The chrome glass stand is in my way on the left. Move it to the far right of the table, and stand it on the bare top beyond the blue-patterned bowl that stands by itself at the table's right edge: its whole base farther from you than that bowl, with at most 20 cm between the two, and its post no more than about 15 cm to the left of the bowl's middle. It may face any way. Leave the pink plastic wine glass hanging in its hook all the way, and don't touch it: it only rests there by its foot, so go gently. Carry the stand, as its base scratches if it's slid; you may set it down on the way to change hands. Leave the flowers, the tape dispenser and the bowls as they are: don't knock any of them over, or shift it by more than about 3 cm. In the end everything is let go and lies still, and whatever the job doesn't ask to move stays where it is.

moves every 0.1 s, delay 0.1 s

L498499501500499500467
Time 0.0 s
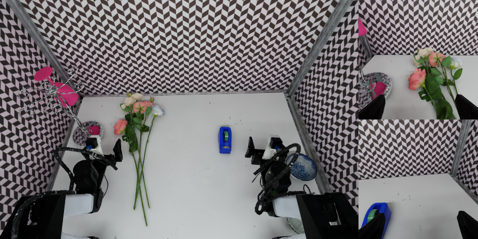C556 R573680349511511599599500489094 L418682352504514599600497497093

L496498501501497500467
L487495504502493500482
L478491507504488501500
L467485510506483502500
L458480514508479502500
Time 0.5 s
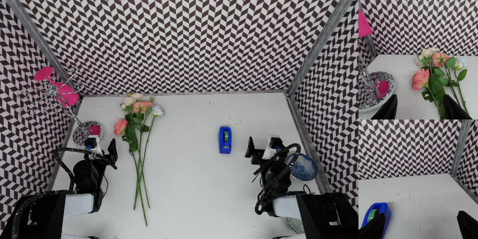C556 R573680349511511599599500489094 L415682353498514599600498502060

L462479512509482502500
L461480512509482502500
L462483510508483502500
L461483511508483503500
L465484509508484503500
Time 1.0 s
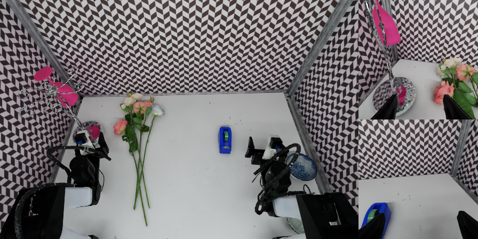C556 R573680349511511599599500489094 L402678357477508597597499523060

L471486508507486503500
L475488506506487503500
L478489505506489503500
L481490503505490503500
L485491502504493503500
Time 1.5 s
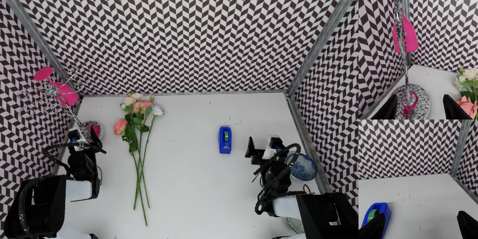C556 R573680349511511599599500489094 L393676360463502593593500537060

L487491502504493503500
L487491503505493503500
L486493504504493503500
L487493503504493502500
L489492502504495502500
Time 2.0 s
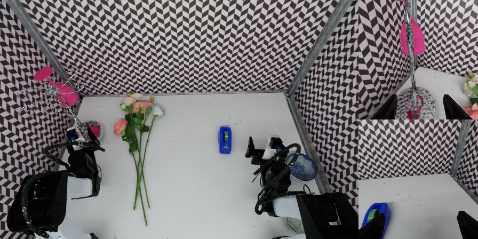C556 R573680349511511599599500489094 L390675360457500590590501543060

L491492501504496502500
L493494501503497502500
L494495501502497502500
L495494502502498501500
L495495502502498501500
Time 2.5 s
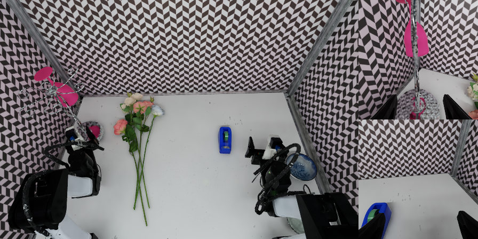C556 R573680349511511599599500489094 L388675360454498589589501546060

L496496501
L497498500
hold
hold
hold
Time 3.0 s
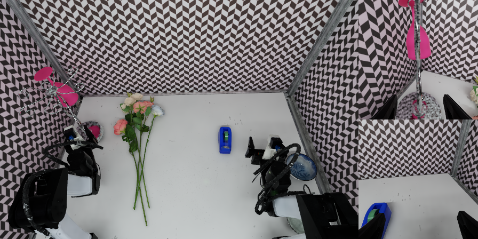C556 R573680349511511599599500489094 L387674361453496588588501547060

hold
L499499503500500500480
L498500505500500500480
L493500512501500501489
L489502519501501501500
L486501526503501502500
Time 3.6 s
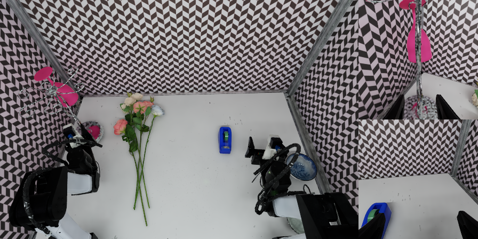C556 R573680349511511599599500489094 L385673363452495587587500549040

L487499528504502503500
L492499524504503502500
L495499520503503502500
L496498517503503502500
L497499516503503502500
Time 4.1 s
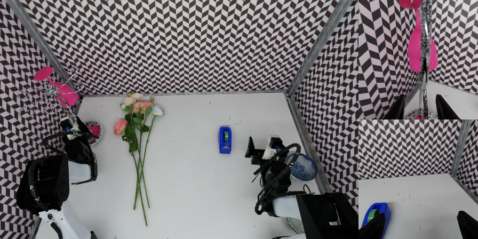C556 R573680349511511599599500489094 L379673373450489586587500550040

L497501513503503502500
L500502509501503502500
L501502507501503502500
L501500508501503502500
L500501509502503501500
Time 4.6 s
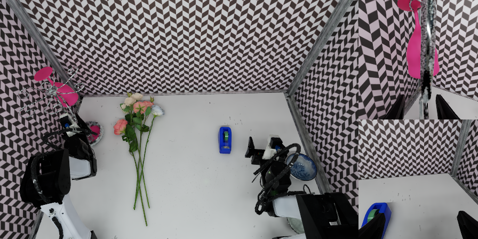C556 R573680349511511599599500489094 L377672377451485586587500549040

L500502509502502501500
L501503508
L502503507
L502502505
L502502503
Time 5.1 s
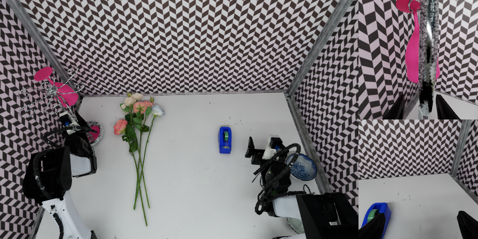C556 R573680349511511599599500489094 L376672380451482586587500549040

L503504502
L503504502
L503504502
L503504502
L503504501
L502503501
L501502501
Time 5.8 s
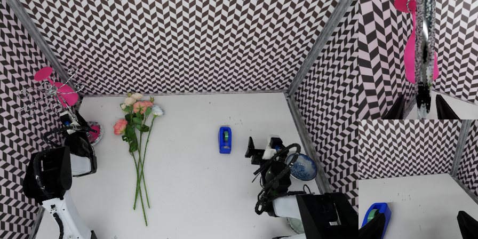C556 R573680349511511599599500489094 L376672380452482586588500548040

L501502500
hold
hold
hold
L500501500500500500460
L500502500500500500460
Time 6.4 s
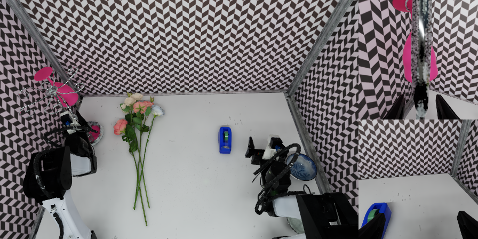C556 R573681349511511599599500489094 L376672380453482587588500548028

L500502500500500500484
L499502499501500499491
L499502499501500498491
L499501499501500498491
L499498499
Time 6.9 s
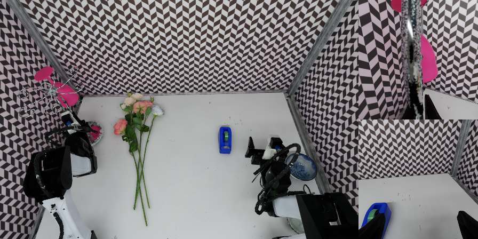C556 R573681349511511599599500489094 L376672380454482587588503548010

L499495499502500498491
L499489499504500499491
L499483499505500499491
L499482499506500499491
L499480499506500499491
L499480499506500499491
L499480499506500499491
L499480499506500499491
L499480499506500499491
L499481499506500499491
L500481500506500499491
L501482500505500500491
L501482500505501500491
L502483499505501501491
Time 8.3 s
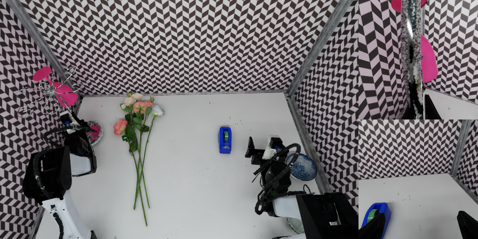C556 R573681349511511599599500489094 L376672380453483586588501548010

L503484499505501502491
L503484499505501503491
L503484499505501503491
L503485499505501503491
L503485499505501503491
L502485499505500503491
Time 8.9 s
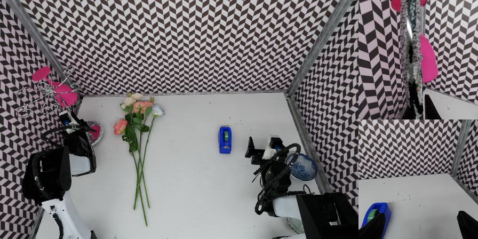C556 R573681349511511599599500489094 L375672380452483586588500548010

L502485499505500503491
L501485498505500503491
L500485498506500503491
L500485498506500503491
L501485498506500502491
